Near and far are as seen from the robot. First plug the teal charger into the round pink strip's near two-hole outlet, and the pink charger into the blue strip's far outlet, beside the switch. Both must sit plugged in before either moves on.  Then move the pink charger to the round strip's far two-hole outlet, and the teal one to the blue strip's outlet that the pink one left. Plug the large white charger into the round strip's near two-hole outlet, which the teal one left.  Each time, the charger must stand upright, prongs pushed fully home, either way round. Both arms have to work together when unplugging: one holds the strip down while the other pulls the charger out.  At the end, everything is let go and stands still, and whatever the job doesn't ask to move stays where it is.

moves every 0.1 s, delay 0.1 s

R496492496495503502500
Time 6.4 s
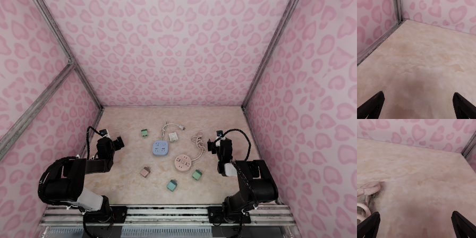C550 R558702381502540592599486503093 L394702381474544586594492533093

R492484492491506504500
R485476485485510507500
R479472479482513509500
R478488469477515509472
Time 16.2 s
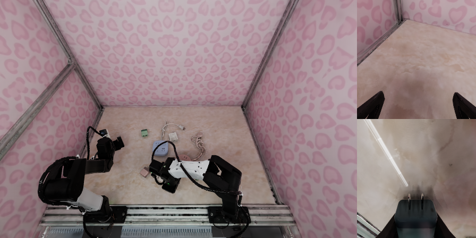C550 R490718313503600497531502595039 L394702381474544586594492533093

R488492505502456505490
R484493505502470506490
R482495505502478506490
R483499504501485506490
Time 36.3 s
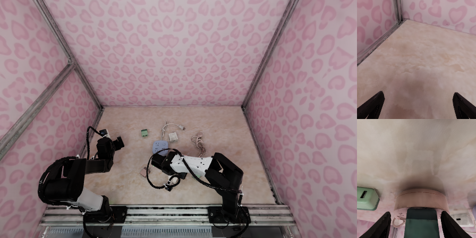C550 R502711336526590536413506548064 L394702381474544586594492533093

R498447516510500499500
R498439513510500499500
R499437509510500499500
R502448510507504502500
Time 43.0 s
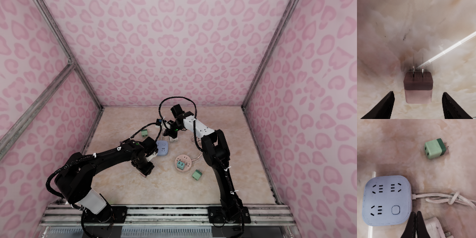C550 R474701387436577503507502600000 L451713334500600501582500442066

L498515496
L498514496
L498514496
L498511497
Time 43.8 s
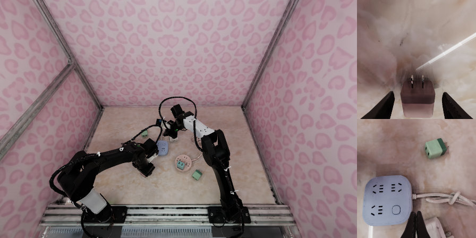C550 R474701387436577503507502600000 L451717334500600501582500442066

L496506495
L497504496
L499502498
hold
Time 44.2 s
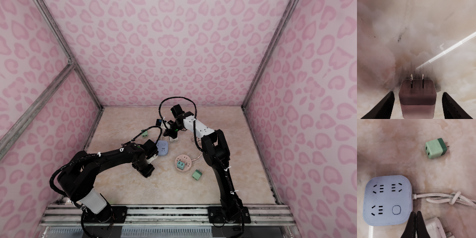C550 R474701387436577502507502600000 L450718333500600500582500442066

hold
hold
hold
L499500500500499500460
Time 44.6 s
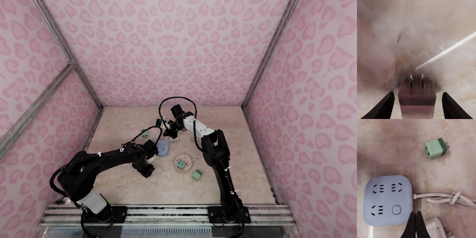C550 R474701387436577502507502600000 L450718333500600500582500443066

L499500500500500500460
L500499500500500500460
L500498500500500500462
L500492500500500500462
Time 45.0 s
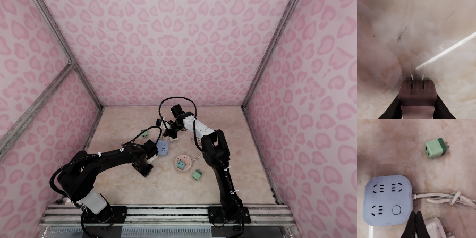C550 R474701387436577502507502600000 L450718333500600500582500443039

L500485500500500500462
L500485500500523500490
L501486501500546499490
L502487503501566498490
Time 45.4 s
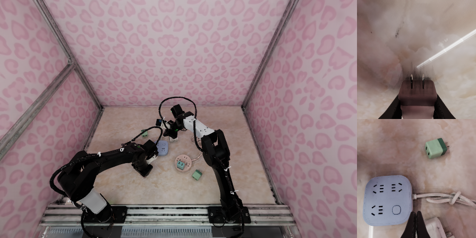C550 R474701387436577502507502600000 L449718332498600498577500436039

L503488504501577497490
L503488505502582497490
L503488505502585497490
L503488506502586497490
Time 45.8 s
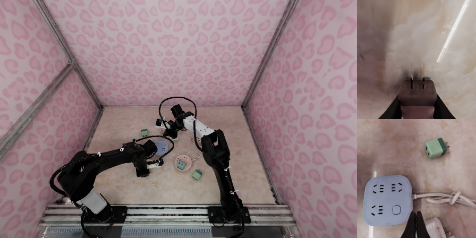C550 R474701387436577502507502600000 L449718331498600497510498401039

L503488506502587497490
L498490506503569496490
L493491506504552496490
L494496505504532496490
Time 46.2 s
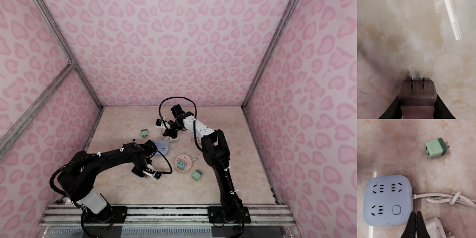C550 R474701387436577502507502600000 L448718332498600498444497417039

L495502504503519497490
L499504504502511498490
L500505505502506498490
L500504504502504498490
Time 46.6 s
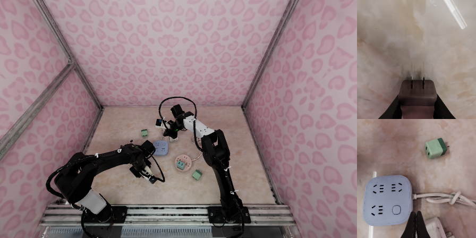C550 R474701387436577502507502600000 L447718332499600499432499426039

L500503504501503498490
L500504503
L500503503
L500503503501501498526
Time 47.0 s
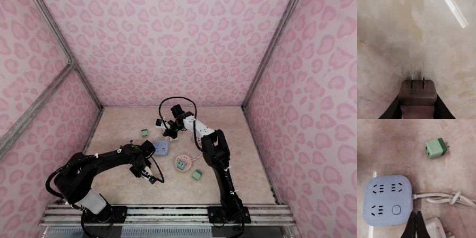C550 R474701387436577502507502600000 L447718332500600500432499427039

L500502503501501498526
L499499502500501499524
L500492501
L501484500
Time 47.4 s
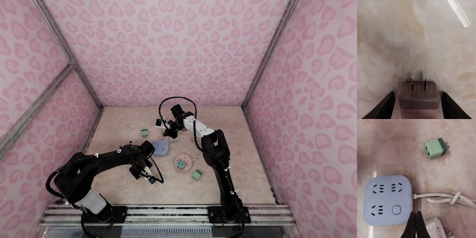C550 R474701387436577502507502600000 L447720333501600501431501428064

L501477500
L501464501
L501454500
L500461499500478499500
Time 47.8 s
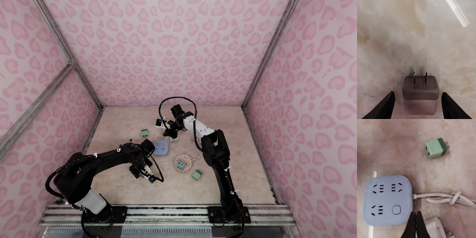C550 R474701387436577502507502600000 L447714334500600501431501428064

L498473496499455499500
L496485493497436499500
L497489494497426499500
L498489496498420499500
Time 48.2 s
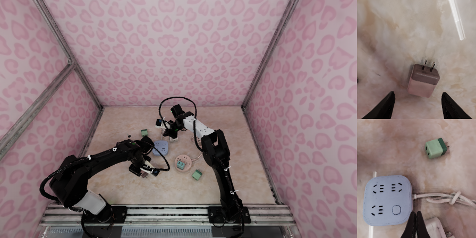C550 R474701387436577502507502600000 L447710334501600501462501408064

L499489497498418499500
L500489498499417499500
L500488499499416498500
L501489499499416498500
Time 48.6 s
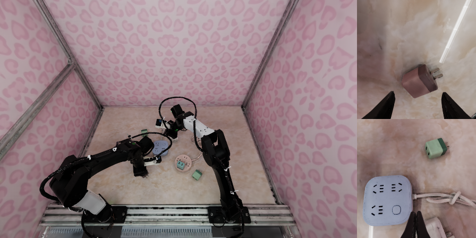C550 R474701387436577502507502600000 L447710333500600500544500410064

L501489499500415498500
L500489500500415499500
L500489500500415499500
L500489500500416499500
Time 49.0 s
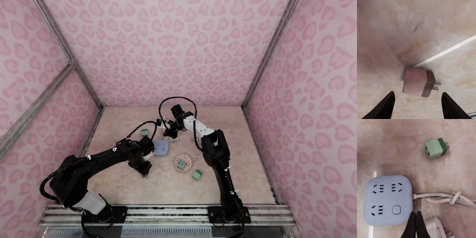C550 R474701387436577502507502600000 L448710333500600500595500468064

L500488500500416499500
L500489500500416499500
L500489500500415499500
L499487501496438497500
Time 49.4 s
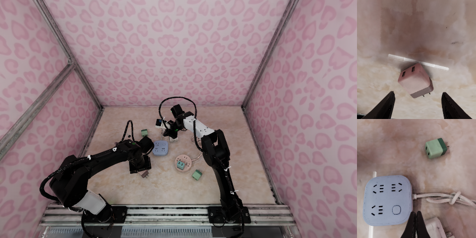C550 R474701387436577502507502600000 L448710333501600500589500545064

L498486502493461494500
L497484503489479491500
L497482503486490488500
L498484500484496487500
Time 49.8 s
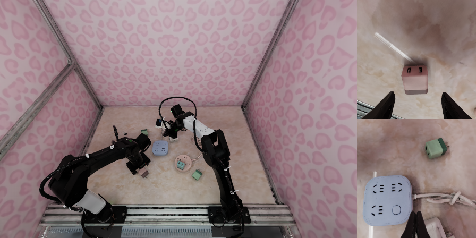C550 R474701387436577502507502600000 L447709335508600495571498571064

L498485497482500486500
L500487493487502490500
L502488492491503493500
L503488491495503496500
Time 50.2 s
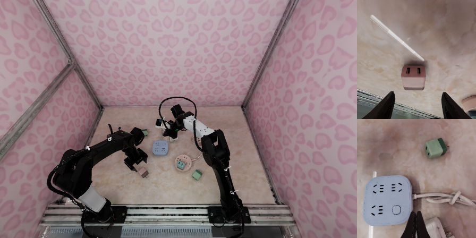C550 R474701387436577502507502600000 L446707337520596482568500573064

L502489493497502498500
L501490495
L500490496
L500491497
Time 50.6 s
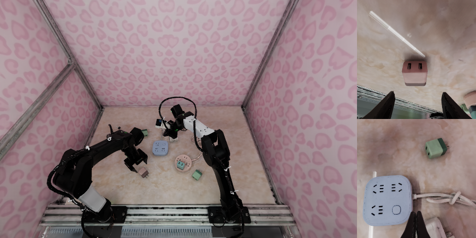C550 R474701387436577502507502600000 L446707335522595480569500573064

L500494498
L500496498
L500498499
L500498500
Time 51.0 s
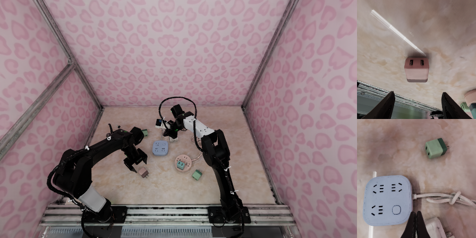C550 R474701387436577502507502600000 L446705335521595478569502572064

L500498501
L500498502
hold
hold
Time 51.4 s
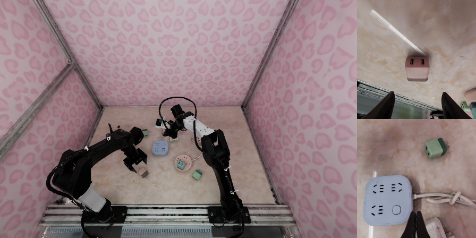C550 R474701387436577502507502600000 L446705335522595478569501572064

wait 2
L500508499
L500517497
L500524497500499500500
L500527496
L501524499
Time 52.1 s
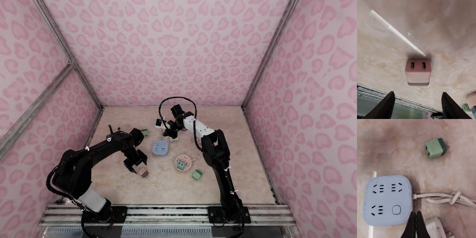C550 R474701387436577502507502600000 L446708334522595479569500572064

L501519500
L501519499
L501520497
L501521496497498502500
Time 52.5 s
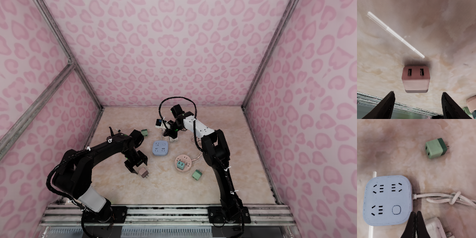C550 R474701387436577502507502600000 L446711335523596481569498572064

L500521495497498502500
L501521495497498502500
L500521495497498502500
L500518495497498502500
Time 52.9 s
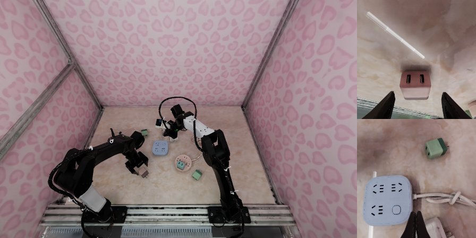C550 R474701387436577502507502600000 L447714335523596481569498572064

L499515495497498502500
L499513495497498502500
L499512495497499502500
L498512494497499502500
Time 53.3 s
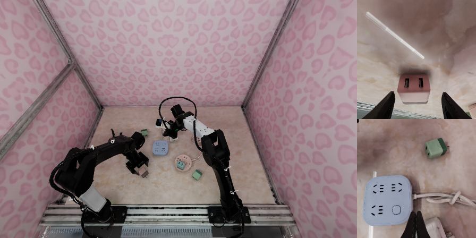C550 R474701387436577502507502600000 L447715335523596482569497572064

L498512494496499502500
L498510495497499502500
L499506497
L500502499
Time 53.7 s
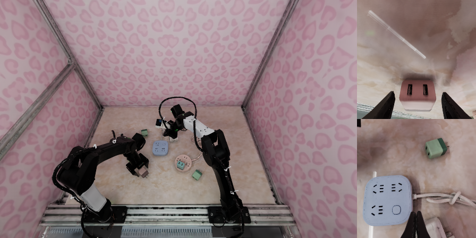C550 R474701387436577502507502600000 L446718333522595479568501573064

hold
hold
hold
L500499500500500500460
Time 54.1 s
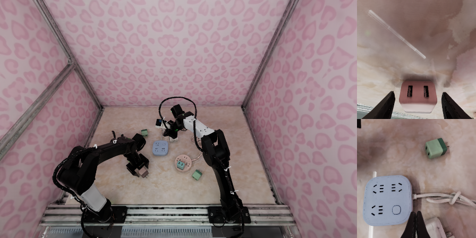C550 R474701387436577502507502600000 L447718333522595479568501573064

L500499500500500500460
L500498500500500500460
L500498500500500500462
L500492501504503500462
